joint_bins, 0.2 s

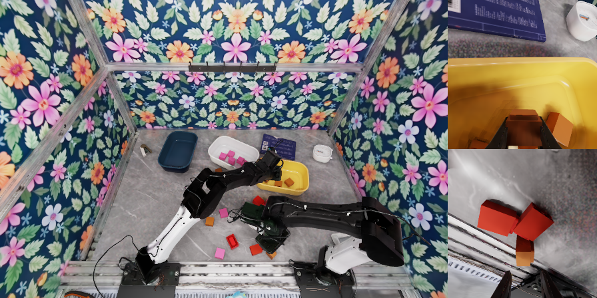R joints 66 84 52 -66 -4 25, 76 -123 68, -13 -11 -99, 65 -76 0, 32. L joints -50 144 114 -12 -1 -36, 416 -200 44, 47 -56 -68, -37 -82 43, 31. Camera -152 50 875, 65 0 -76, 0 -100 0

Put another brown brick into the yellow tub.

128 128 128 128 128 128 82 128 130 127 131 127 128 0
